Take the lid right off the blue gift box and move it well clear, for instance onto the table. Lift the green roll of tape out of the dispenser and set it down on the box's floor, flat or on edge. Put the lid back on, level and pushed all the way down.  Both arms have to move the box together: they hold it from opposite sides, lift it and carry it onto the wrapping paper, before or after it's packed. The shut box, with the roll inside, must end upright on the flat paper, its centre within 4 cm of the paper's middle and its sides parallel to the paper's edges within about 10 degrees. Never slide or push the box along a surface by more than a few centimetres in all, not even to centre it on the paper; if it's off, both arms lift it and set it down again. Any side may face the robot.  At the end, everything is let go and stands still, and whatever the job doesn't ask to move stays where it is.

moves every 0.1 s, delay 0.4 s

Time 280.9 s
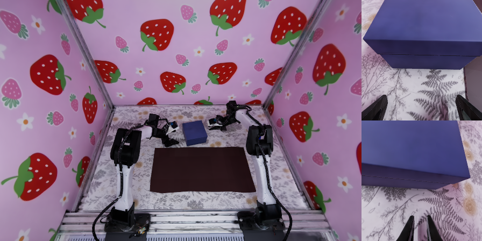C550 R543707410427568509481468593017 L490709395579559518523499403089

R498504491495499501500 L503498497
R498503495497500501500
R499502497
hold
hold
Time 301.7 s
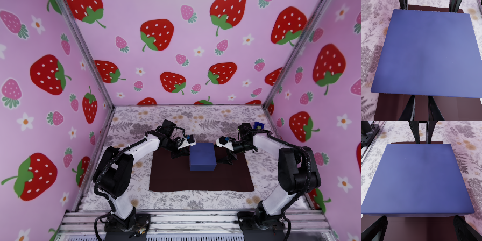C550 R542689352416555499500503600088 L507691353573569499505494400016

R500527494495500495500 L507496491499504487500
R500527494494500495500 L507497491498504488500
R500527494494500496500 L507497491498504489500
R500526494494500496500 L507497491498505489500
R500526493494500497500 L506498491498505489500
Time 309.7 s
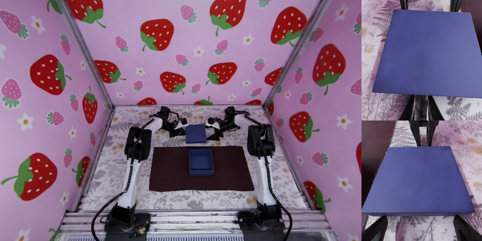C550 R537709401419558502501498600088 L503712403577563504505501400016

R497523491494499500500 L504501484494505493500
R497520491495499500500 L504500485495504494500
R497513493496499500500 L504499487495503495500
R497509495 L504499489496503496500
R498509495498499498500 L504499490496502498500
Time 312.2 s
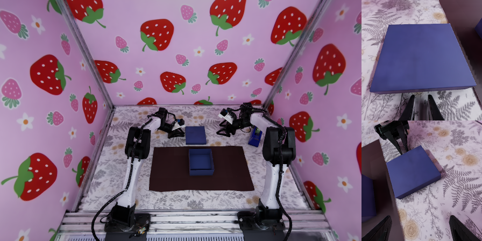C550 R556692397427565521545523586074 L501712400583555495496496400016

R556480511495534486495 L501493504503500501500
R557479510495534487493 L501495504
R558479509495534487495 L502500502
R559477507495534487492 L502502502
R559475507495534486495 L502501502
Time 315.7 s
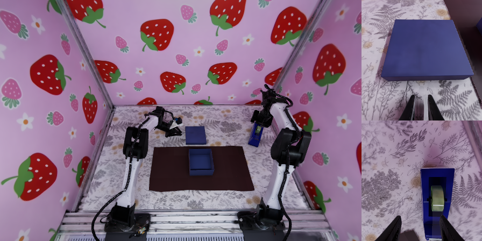C550 R612687402509596527589505455051 L497711401581558497498497400016

R500498501
R499498501
R499498501
R499498501
R499498501
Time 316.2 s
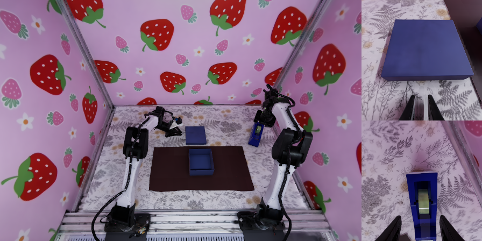C550 R617686401516595526587499452051 L497711401581558497498497400016

R499498501
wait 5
R499507496500498500500
R500515492500497500500
R500520490500496500493
R500515494502496500493
R502507503505497500494
R504504507505498500500
R505504509504498500500
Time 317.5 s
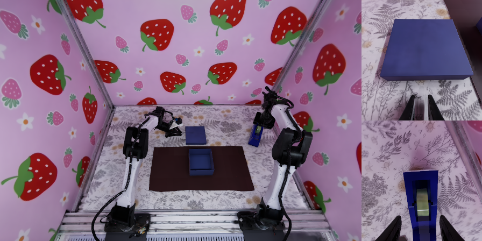C550 R616691399515596524588498452050 L497711401581558496498496400016

R504508507503498500500
R503509503
R502510500
R501508499499499500467
R501507498499499500467
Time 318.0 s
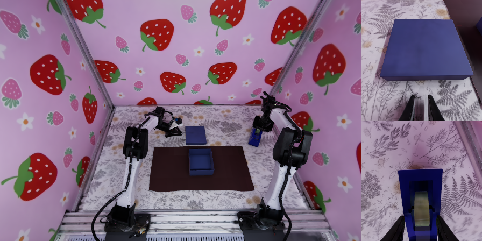C550 R617696400515595528589499454043 L497711401582558496498496400016

R501508497498499500484
R500508497498499501494
R500508497498499501494
R500507497498500501494
R500495497
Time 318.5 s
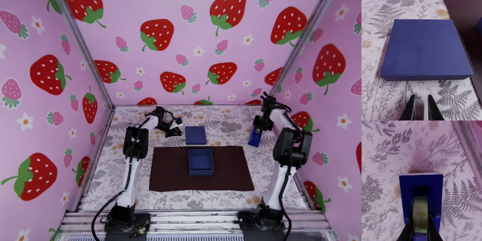C550 R617696401515594529589500455017 L497711401582558496498496400016

R500482497
R500465497
R501450499
R500462498
R499484493496500501490
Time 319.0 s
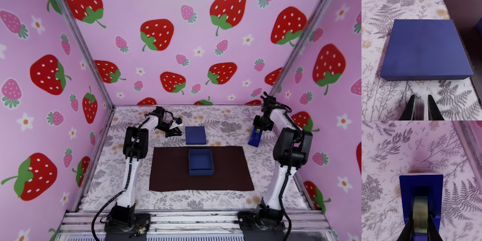C550 R617695400515595528590499455017 L497711401582558496498496400016

R498505488493500501490
R498508490494500501490
R499506494496500501490
R499505496496500501490
R500505497
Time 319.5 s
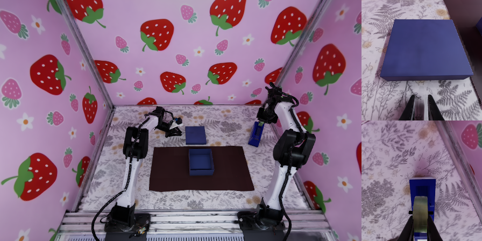C550 R618681402515594531590500455017 L497711401582558496498496400016

R500503499
hold
R501495503
R501495503
R500497502
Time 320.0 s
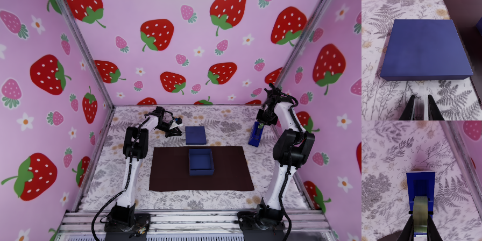C550 R617684400514596526590499455017 L497711401582558496498496400016

hold
hold
R487499493501493500490
R473498486501485500490
R473497485501485500490
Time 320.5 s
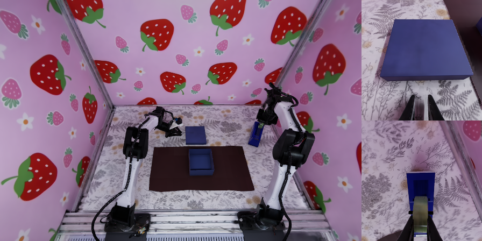C550 R618683400514595527590499455017 L497711401582558496498496400016

R466484487504481499504
R462476490508478499500
R468479490507482499490
R466482488506480500490
R465485487505478500504
R470489487504482500500
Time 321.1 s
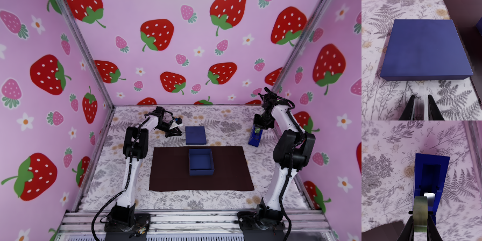C550 R609686394509596525596498471017 L497711401582558496498496400016

R465487485504480501490
R463485484505478501490
R469487486504482501504
R465486484505480501500
R462488482504478501490
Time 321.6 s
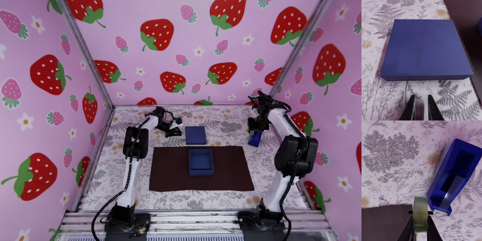C550 R598684388502596527600499494017 L497711401582558496498496400016

R468490483503482501490
R465489483503480501504
R464490479503479501500
R469492480502482501490
R464491478502480502490
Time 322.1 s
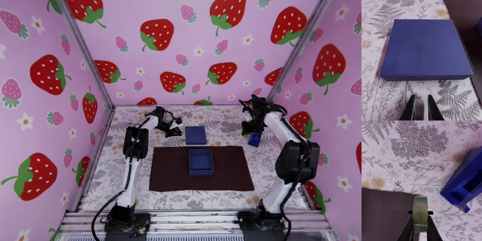C550 R585682382494596528598500519017 L497711401582558496498496400016

R463491478502480502490
R467494477502482502490
R464494475502481502504
R463495474501480502490
R465495477501482501494
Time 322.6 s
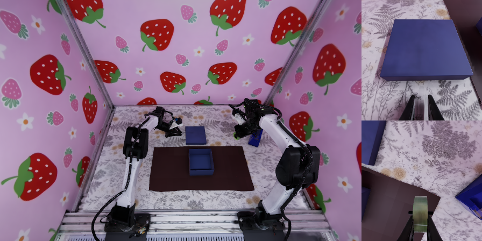C550 R575681378489595527592500539017 L497711401582558496498496400016

R462495475501481502494
R462496472501480502494
R466496473501482502490
R464496473501481502490
R463496473501480502504
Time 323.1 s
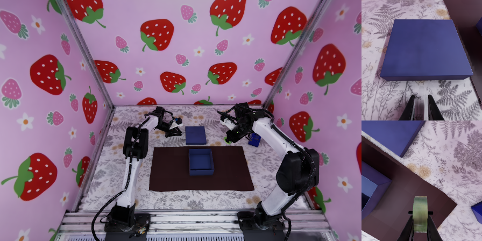C550 R560680370481595524579500561017 L497711401582558496498496400016

R467497474500482502500
R465497473500481502490
R464497472500481502490
R467498473499482501490
R466502473499481502490
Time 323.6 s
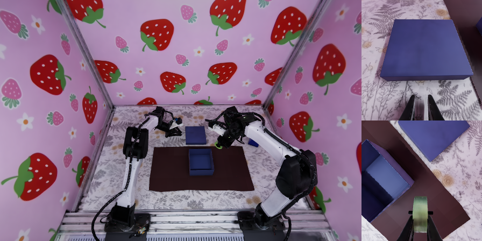C550 R545680362476595519561500579017 L497711401582558496498496400016

R466506474499479501490
R474506480499484501490
R478517484499485501490
R482526488499485502490
R486537490499485502490
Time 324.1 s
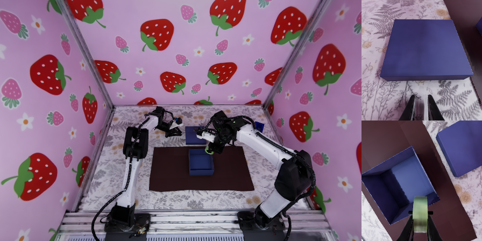C550 R534680355472595514544500590017 L497711401582558496498496400016

R489541491498487501490
R491534493499489502490
R492526496500492503490
R493521496501494503490
R494520496500495503490
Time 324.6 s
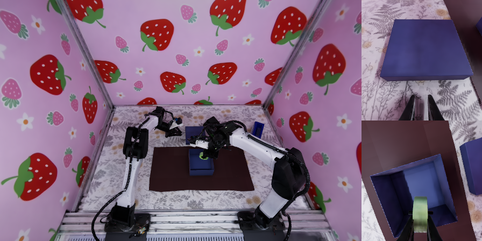C550 R528690350471595507525501597017 L497711401582558496498496400016

R495519495499496502490
R496517495499496502490
R496515494499497502490
R497514493498498502490
R497514493498498501490
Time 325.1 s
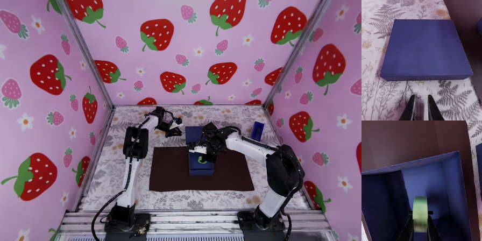C550 R527698350470595506520500598017 L497711401582558496498496400016

R498515493498499501490
R498513492
R499510492498499501490
R498507493
R498506492497499501504
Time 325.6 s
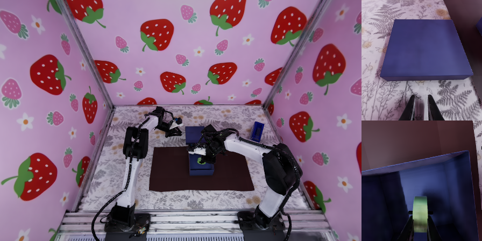C550 R526702351469595507518499598017 L497711401582558496498496400016

R499506492497499501500
R499506491497499501490
R499505492497499500490
R499503494498499500504
R499503494
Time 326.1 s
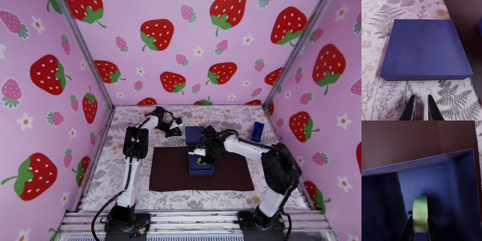C550 R526703351469595507518499598017 L497711401582558496498496400016

R499503494498499500490
R499503495498499500524
R500503495498499500525
R500503495498499500517
hold
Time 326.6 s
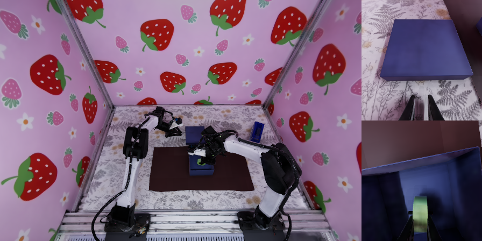C550 R526704350468595506518500598017 L497711401582558496498496400016

R501498502
R501498502
R501483502
R501468502
R500460504
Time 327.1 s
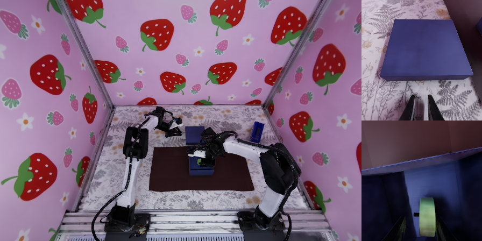C550 R526705348468595503517502599040 L497711401582558496498496400016

R502452510503500503500
R507449512503499504500
R507459509502499504500
R513470519502498507514
R516480526502497510514
R516483532502496512508
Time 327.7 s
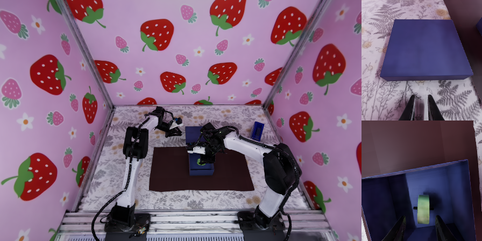C550 R525695350467595502515503599040 L497711401582558496498496400016

R514488537502495514513
R511494537502493514513
R512496538501492515507
R508494528502493512500
R508492528502493513513
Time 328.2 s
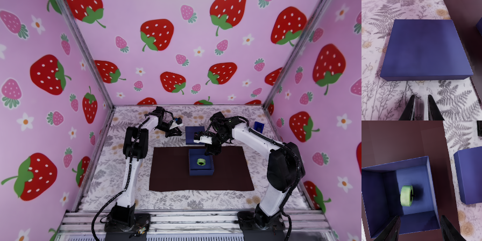C550 R531688361457590504515503599060 L497711401582558496498496400016

R509492529502493514513
R510493536502493516506
R510495527501495513500
R510500524501495513509
R508503525501494514510
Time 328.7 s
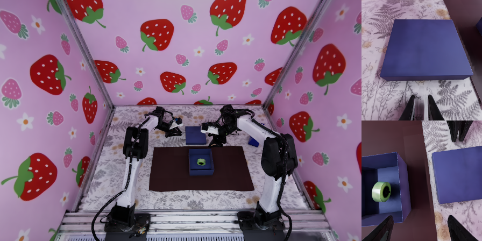C550 R536688374445584503510504599076 L497711401582558496498496400016

R506504526501494514505
R505515523500495513500
R505523518499496512500
R501521513500496511500
R498523513500496510500 L501500500
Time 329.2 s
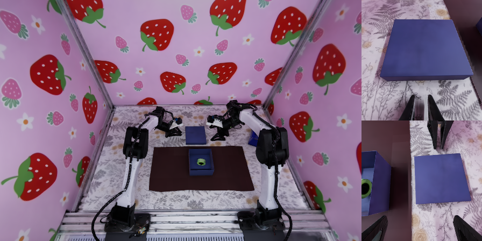C550 R541691389432573501504502600088 L497711401582558496498496400016

R498520514502497510500
R499518516503498509500
R500514513502499508500
R499510511502499507500 L502501501
R498506510502499506500 L503501501
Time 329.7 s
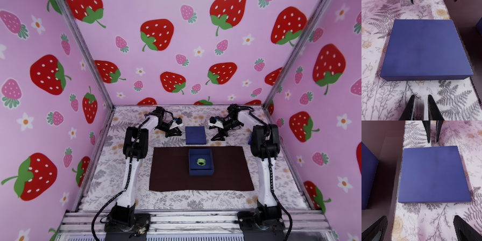C550 R542703394425566496499505600088 L497711401582558496498496400016

R497505508502500506500 L504501501500499500500
R497504507501500505500 L504501501
R498503505501500505500 L504501500
R496503503500500504500 L507501499500499501500
R494501502500500503500 L510501499
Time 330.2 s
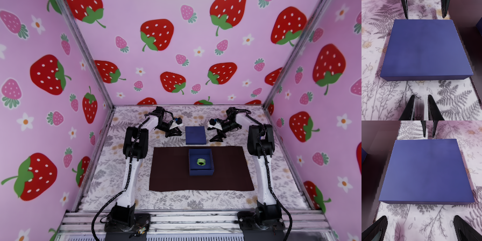C550 R541710398421561496497503600088 L497711401582558497498497400016

R492500501 L512500499500498501500
R494500501 L510499501
R494500499498501502500 L506498502
R496501498497501502500 L503494504503498501500
R497500497497501502500 L502495503503499501500
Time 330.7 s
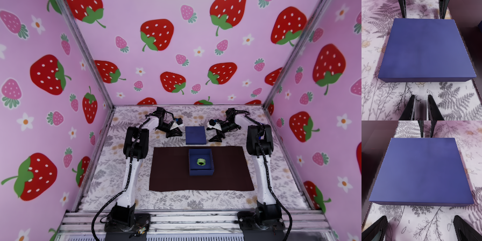C550 R541712399420560497497501600088 L499712401582557497499496400016

R498500497496501502500 L501494503502499502500
R498500497496501502500 L501494503
R498500497497501502500 L501494503
R499500498497501502500 L501495502
R499501498 L501495502
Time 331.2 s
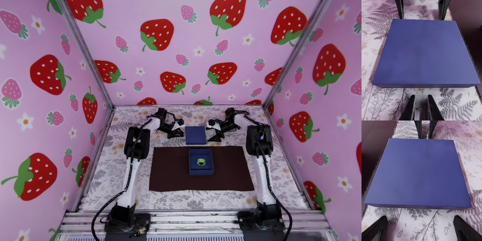C550 R540712400420560498496499600088 L500713401582557497500495400016

L500495502
L499496502
L499497502
L500498501
L500498501
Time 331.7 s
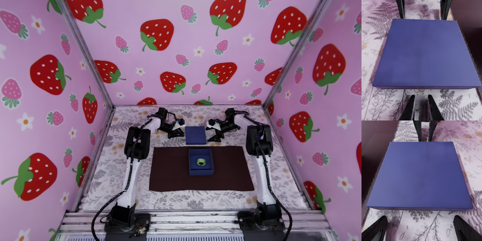C550 R539712399418558497497501600088 L501713401581558498501496400016

L500498501
L500498501
L500498501
L500498501
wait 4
R498499500 L502500500
R495498500 L506500500
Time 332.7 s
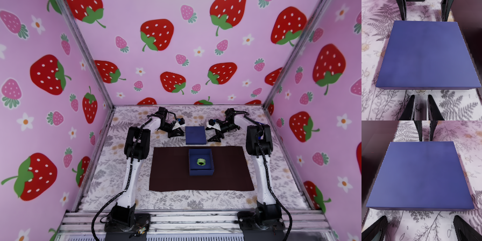C550 R539712399418558497497502600088 L501712401581559498501496400016

R492497499500501499500 L508499500
R492497500 L508500500
R493497500 L509500499
R494497499 L509501498
R496497498 L507501499
R497497498501501497500 L506501500
R497497498501501497500 L506501499
R497497498501500497500 L506502499
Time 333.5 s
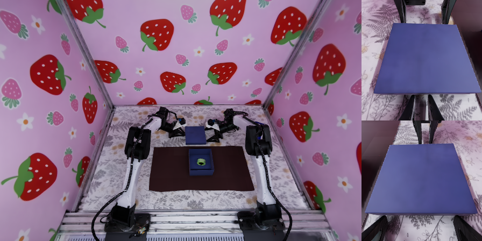C550 R537712399417556497498503600088 L502711401581559498501495400016

R497497498500500496500 L506502499
R497497498500500496500 L506502499
R497497498500500496500 L506502499
R497497498501500497500 L506502498
R497497498 L506501497
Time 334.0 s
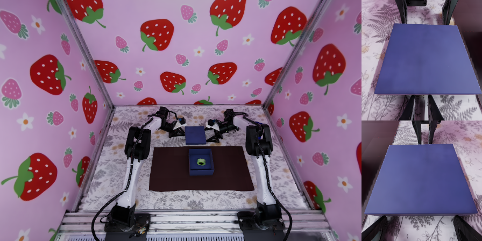C550 R537712399417555498498502600088 L502711401581559498502495400016

R497497499 L506501497
R497497500 L505501497
R497497500 L504501497
R497497500 L504501497
R497497500 L504501497
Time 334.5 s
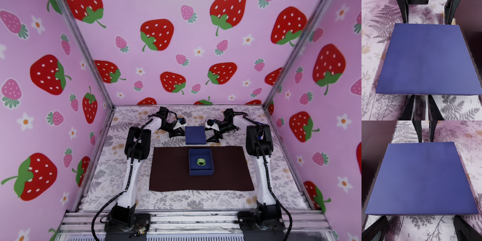C550 R537712399419559498500502600088 L503711401581559500502497400016

R496483499 L506487496
R495469498 L507472495
R496451495 L508455492501501499500
R495435494504499503500 L508440490502501498500
R496422491507498504500 L508432487503501498500
R497417488508498505500 L508432482502501498500
R497428478506498506500 L507447472
R498440470504498506500 L507461464497501500500
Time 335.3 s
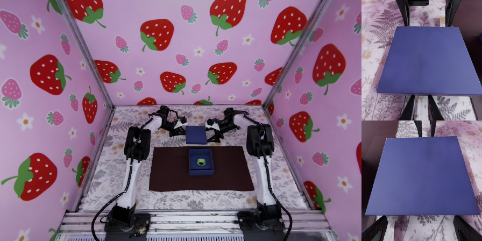C550 R538709397421561497500505600088 L504705400580560500502497400016

R498460460501498506500 L507483454494501501500
R498475458500498507500 L506497452492501502500
R497484464501499507500 L505506458492501502500
R496486468503499508500 L505507462493501501500
R496485470504499509500 L504506463495500501500
